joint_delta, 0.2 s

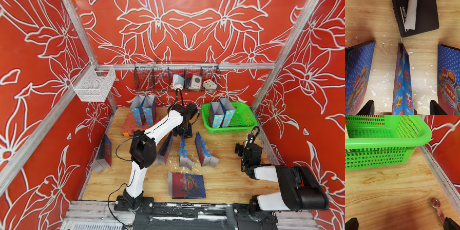R joints 4 82 16 39 19 -2, 346 -341 77, 86 -29 -42, -24 -95 18, 94. L joints -38 118 112 -77 -5 -40, 348 64 152, 15 -2 -99, 7 -100 3, 59. Camera -151 72 881, 67 6 -74, 7 -100 -2

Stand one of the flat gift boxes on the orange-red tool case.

L503534501497525505499
